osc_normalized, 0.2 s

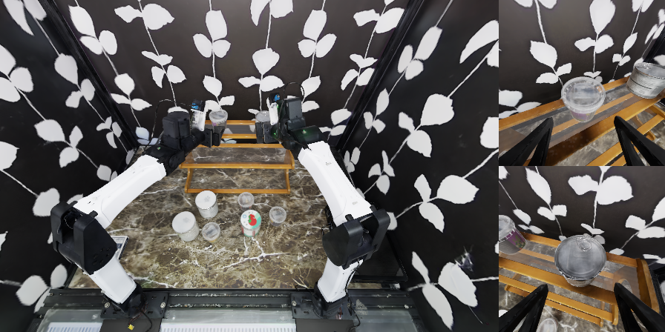R 503 -137 344, 82 24 -51, 28 -96 0, 92. L 515 75 338, 88 -39 -26, -40 -91 1, 85. Camera -54 -59 797, 64 -1 -77, 0 -100 1

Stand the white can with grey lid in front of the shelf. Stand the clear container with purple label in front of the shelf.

[0.095, 0.031, -0.033, 0.000, 0.000, 0.000, -1.00, 0.091, -0.045, -0.033, 0.000, 0.000, 0.000, -0.81]
